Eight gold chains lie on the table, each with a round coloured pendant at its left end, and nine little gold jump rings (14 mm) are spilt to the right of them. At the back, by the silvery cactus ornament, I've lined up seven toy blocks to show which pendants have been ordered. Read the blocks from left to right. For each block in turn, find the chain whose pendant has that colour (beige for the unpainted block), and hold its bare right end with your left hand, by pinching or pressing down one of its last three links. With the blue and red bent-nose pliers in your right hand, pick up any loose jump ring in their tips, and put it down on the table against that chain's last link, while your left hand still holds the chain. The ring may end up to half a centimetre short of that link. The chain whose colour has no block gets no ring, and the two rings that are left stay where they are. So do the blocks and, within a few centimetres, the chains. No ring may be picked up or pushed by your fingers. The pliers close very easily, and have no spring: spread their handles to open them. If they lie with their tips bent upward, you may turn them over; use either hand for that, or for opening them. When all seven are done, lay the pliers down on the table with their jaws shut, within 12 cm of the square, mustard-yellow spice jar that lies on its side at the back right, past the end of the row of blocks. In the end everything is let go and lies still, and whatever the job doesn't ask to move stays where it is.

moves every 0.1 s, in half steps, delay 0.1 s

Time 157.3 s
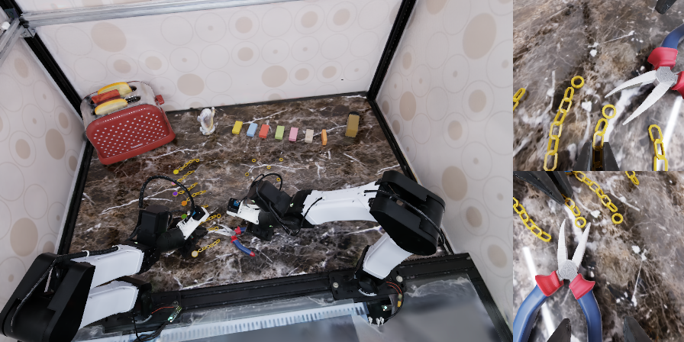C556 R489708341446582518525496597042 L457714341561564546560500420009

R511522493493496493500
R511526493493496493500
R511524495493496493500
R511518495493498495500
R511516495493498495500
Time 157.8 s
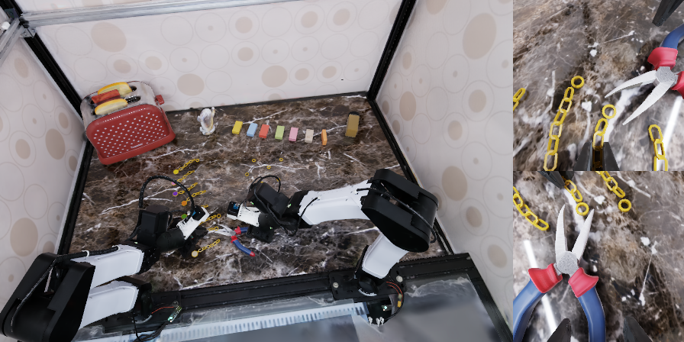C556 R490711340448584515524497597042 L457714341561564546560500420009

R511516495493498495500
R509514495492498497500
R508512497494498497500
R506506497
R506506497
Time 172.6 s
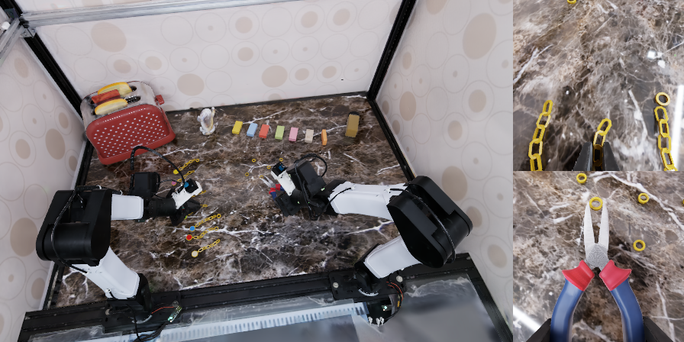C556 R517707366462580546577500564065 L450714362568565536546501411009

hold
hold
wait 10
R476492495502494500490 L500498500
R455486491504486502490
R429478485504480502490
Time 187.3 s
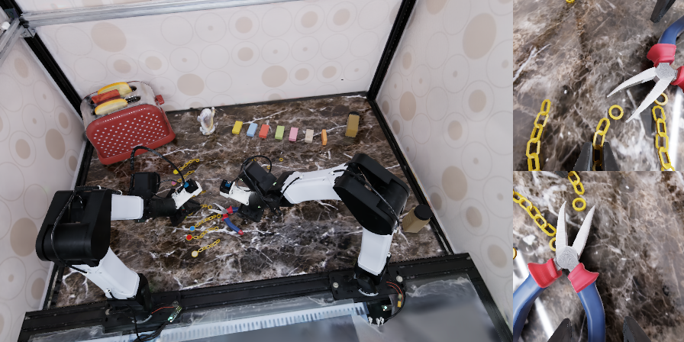C556 R484711357451585519533498594041 L450714362568565535546500411009

R503516494496494498500
R501512494496494500500
R501510494496496500500
R501510494
R500510496
R500508496
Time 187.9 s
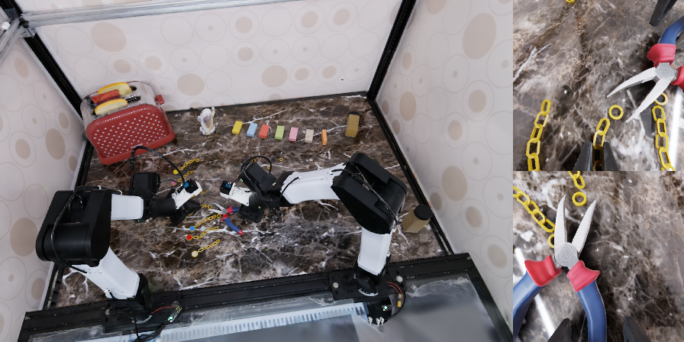C556 R484713357452586518532499595041 L450714362568565535546500411009

R500506496
hold
hold
hold
hold
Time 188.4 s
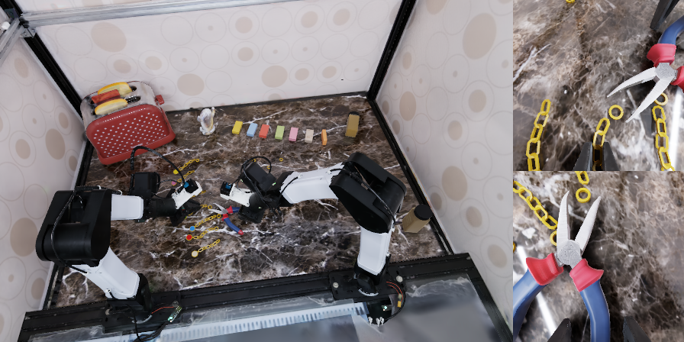C556 R484714356451586516531500595041 L450714362568565535546500411009

R500500500500500500485
R500502500500500500485
R500502500500500500477
R500502500500500500485
R500500500500500500492
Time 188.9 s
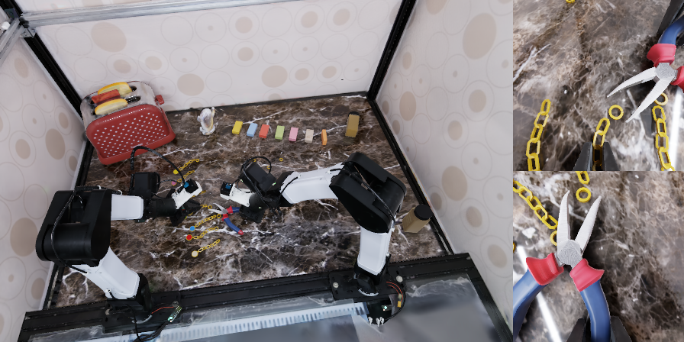C556 R484714356451586516531500595017 L450714362568565535546500411009

hold
hold
hold
R500500500500500500487
R500498502500500500487
R498484504504500502487
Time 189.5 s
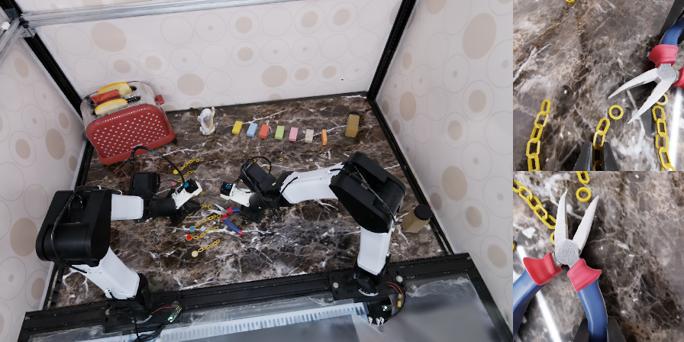C556 R484714356451586516531500595013 L450714362568565535546500411009

R495472505505500507490
R493460505507500509490
R491448507509500511490
R491448507509500511490
R489450509509500511490
R489456509509500511490
R489460509509500511490
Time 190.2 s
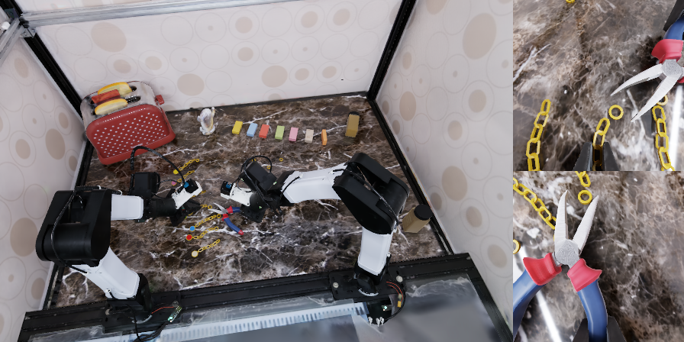C556 R485712356451586516531500595013 L450714362568565535546500411009

R487460510509500511490
R487460510509500511490
R489464509509500511490
R491476507505500509490
R493488505503500504490
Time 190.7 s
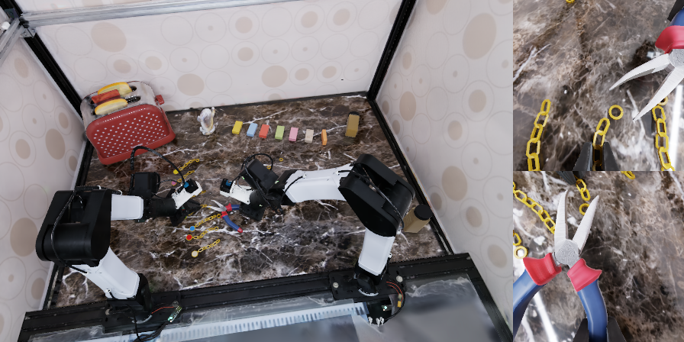C556 R484708356448584518531498595013 L450714362568565535546500411009

R496498503
hold
hold
hold
hold
R515494522502508502490 L500498500502500500514
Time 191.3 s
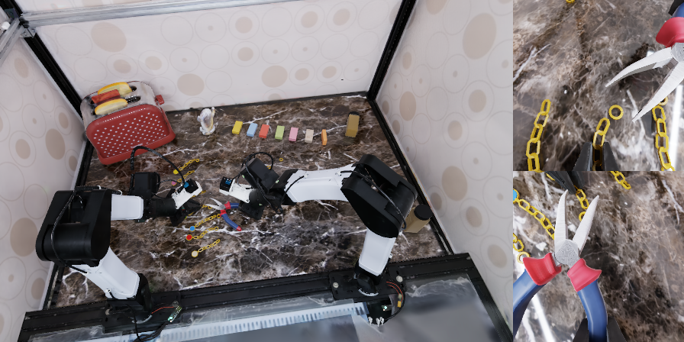C556 R483707357447583519531498595013 L450714362568565535546500411009

R531486540504518502490 L500498502502500500514
R551482559503526504490 L499488506506500499510
R563480562504532502490 L499476508510500499500
R567484559502532502490 L501468512514502500500
R573502549498534500490 L500452514520502500500
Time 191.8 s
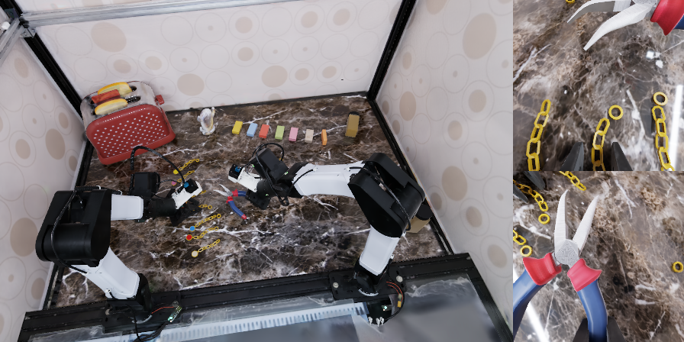C556 R490704367448581528542496591013 L450713362568565535546501411023

R577516544497534496490 L500442518524502499500
R580526540495534495490 L502436518526502499500
R576528535493534493490 L502434518526502499517
R575530533493532493490 L502432516528502499517
R553540514489524493490 L494446536520496498525
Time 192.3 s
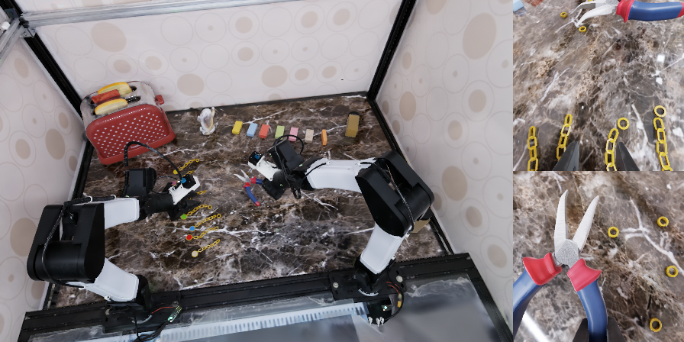C556 R504706377456582536559496580013 L450704365568560543545512412035

R535556496485514490490 L485462557512490499516
R518552486487508490490 L474476579504486498509
R514548484487504490490 L464482596502480498500
R512536485491504493490 L461486592500480498500
R510530485493504495490 L461492588498478496500
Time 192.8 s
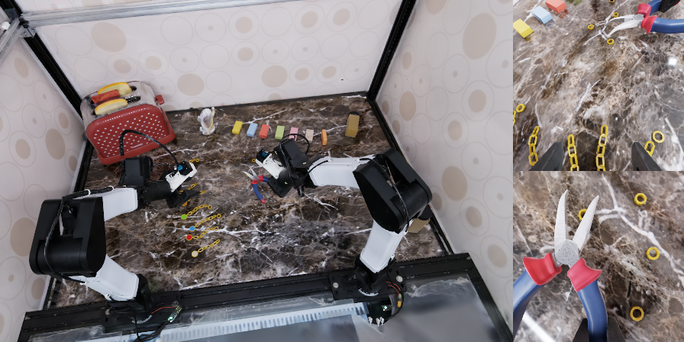C556 R509709380460584537565497576013 L447700375565559549551514415055

R512530485493504495490 L459494590498478496500
R512530485493504495490 L459498588498478496500
R510526487493504495490 L460500582500480498500
R505518493495502495490 L463498570502482498500
R502506496 L469496561502486498500
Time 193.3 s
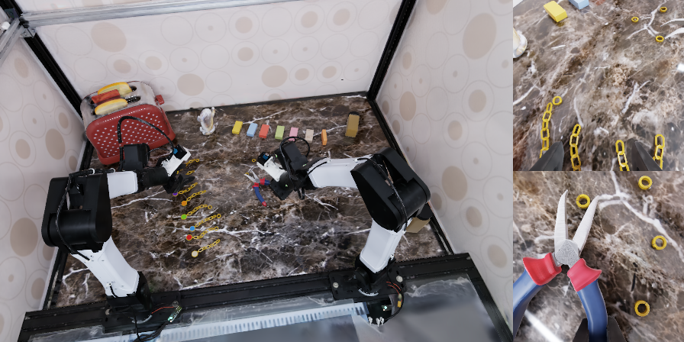C556 R510712378462585536566498575013 L440703389560561553561509421055

L471494553504488498500
L477492544506490499500
L482498530504492498500
L487502521502494498500
L490502519
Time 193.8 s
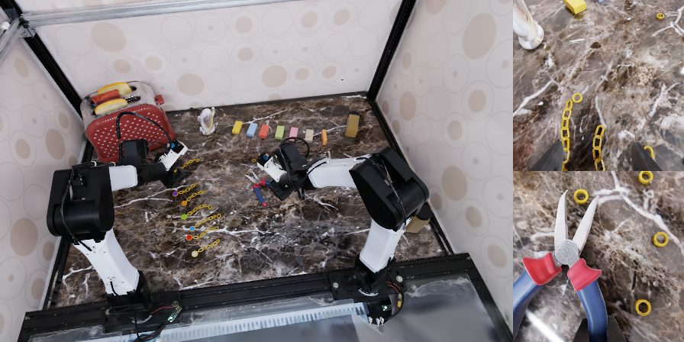C556 R510713378463586535566498575013 L437705395557562554565507424055

L492502519502496498500
L492502519
L492504519504498498500
R498496502 L492498519
R496496502 L492492519506498499500
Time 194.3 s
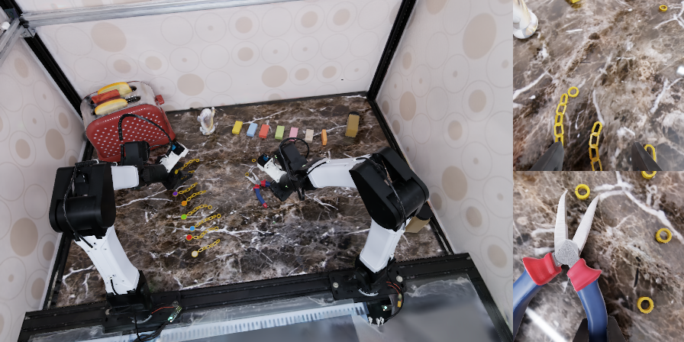C556 R511713377464587534566498575013 L437708394557563552566503425055

R496496502 L491486521508498499500
R498496502 L491484521508498499500
R500496504 L491486521508498499500
R500496504 L492486519508498499500
R500496504 L494488517508498501500
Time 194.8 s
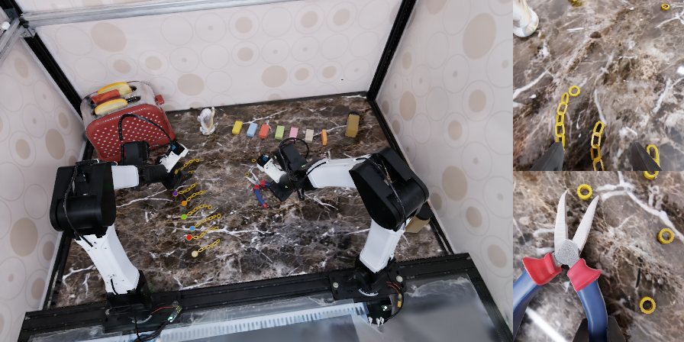C556 R510713377463587534566498575013 L436708395557563553566504425055

R500496504 L497492512
R500496504 L499496506
R500496504
R500496504
R500498504
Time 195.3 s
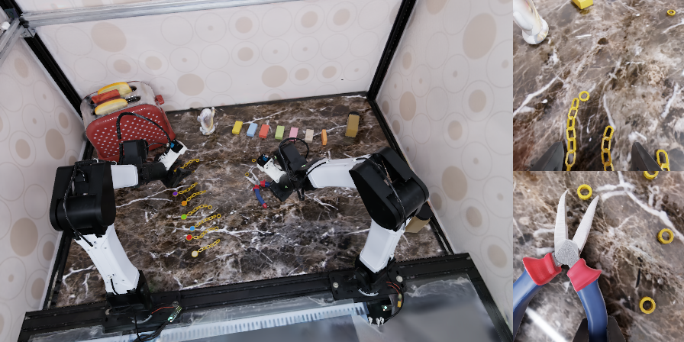C556 R510713377463587534566498575013 L436707397556561555566506425055

hold
R500496502502500502520 L500510496496500500485
R498496502502500502520 L501518494494500499485
R490468503507504507524 L501526492492500499481
R484446500513506512508 L501528492492500499489
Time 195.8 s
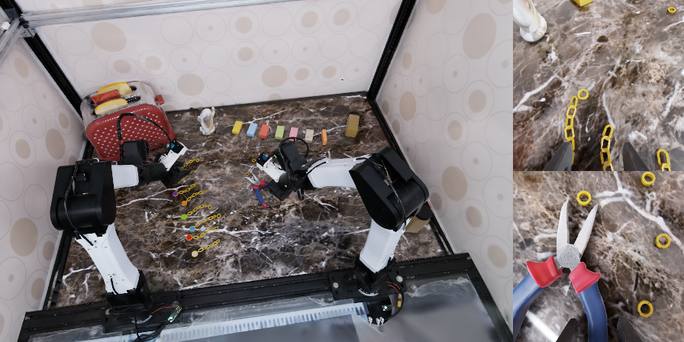C556 R510712378462586536566498575034 L436708397556562555566505425039

R475438491514516516519 L501526492492500499494
R466444480514522520516 L501524492492500499500
R469476470504526515540 L501520492494500499500
R482506466497528510538 L501516494
R503536474490526499523 L501510494
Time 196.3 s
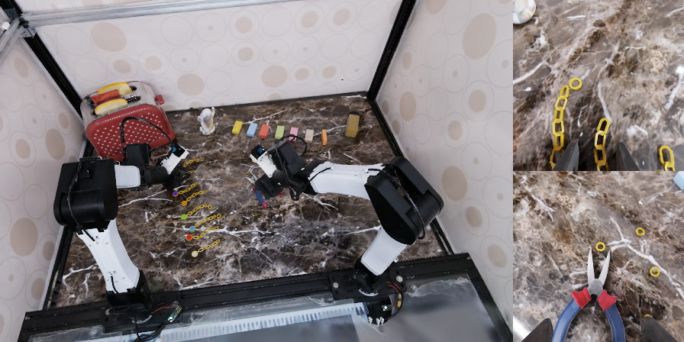C556 R501699377455576546571499571079 L436713396557564552566501425031

R515554480489520493500 L501508494
R520552486489514491500 L501506494
R524564485487510488500 L501506494
R524568481486506486500 L501508492
R525570479486504484500 L501508492
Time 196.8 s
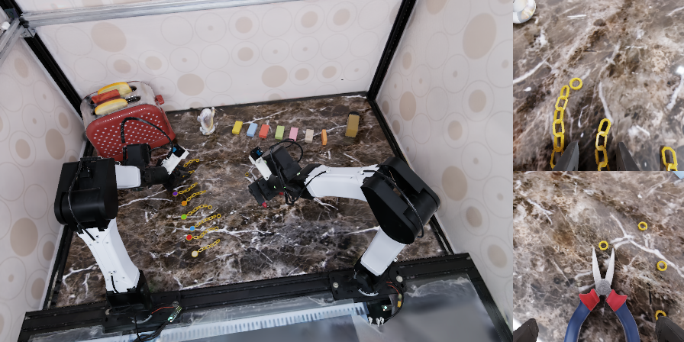C556 R500702376457577548576502565092 L436713396557564552566502425031

R524566481488504484500 L501506492
R524562481488504484500 L501506492
R524560481488504486500 L501506492
R522554481490504487500 L501504494
R522554481490502487500 L501504494496500500487
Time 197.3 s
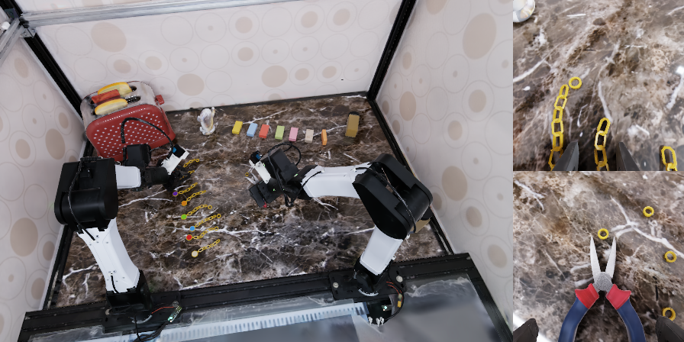C556 R501706375460580546576501564092 L436714396557564552566502425031

R524554481490502487500 L501504494496500500487
R524552481490502487500 L498504496496500500493
R522548481489502489500 L498504496
R522544483491502489500 L498504496
R522542483491502489500 L498504496
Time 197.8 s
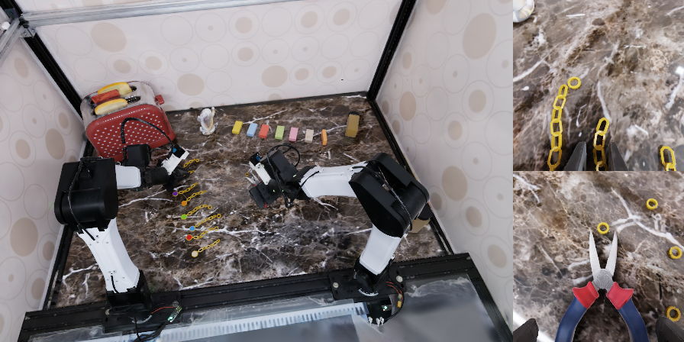C556 R501708375461581545577501564092 L436714395557564552566501425018

R522542483491502489500 L498504496
R522542483491502489500 L498504496
R520538484493502491500 L498504496
R515522490495502493500 L500504498
R506508497 L500504498
hold
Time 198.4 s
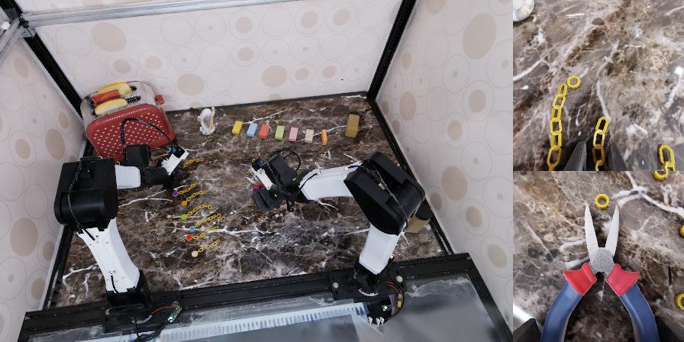C556 R504714373465584542577500564092 L436714395557564551566501425018

hold
hold
R498488502502500502488 L500502500500500500493
R498480502503500504488 L500502500500500500493
R496478503503500504494
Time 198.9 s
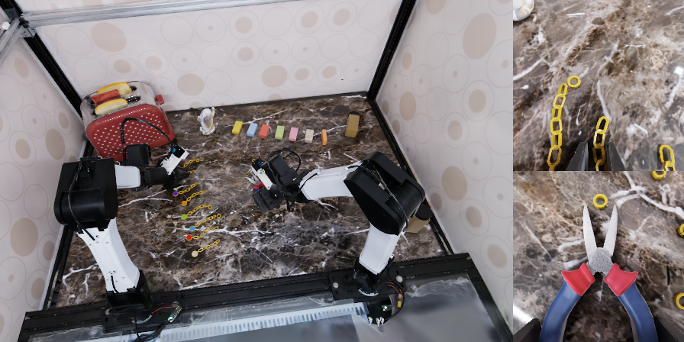C556 R504714373465584542577500564084 L436714395557564551566501425014

R496476503505500505492
R496474503505500505492
R496472503505500505488 L500502498500500500495
R496470503505500507492 L500502498500500500495
R494470503505500507469
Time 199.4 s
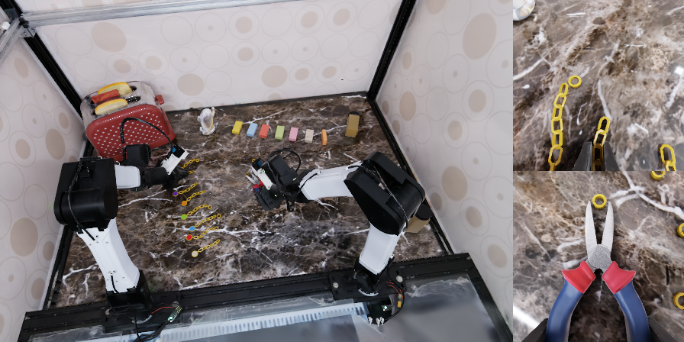C556 R504713373465584542577500563068 L436714395557564551567501425009

R494470503505498507473
R494470503505498507460
R494470503505498507460
R493464505507498507460
R491458507509498509490
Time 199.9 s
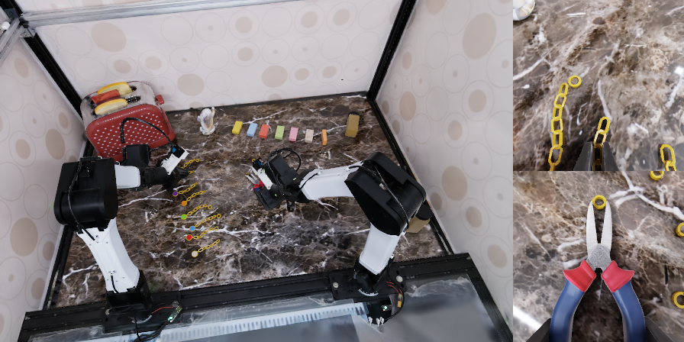C556 R504713373466584542577500563065 L436714395557564551567501425008

R491454507511498509490
R489454509511498511490
R487456510511498511490
R489460509511498509490
R489464509509498509490
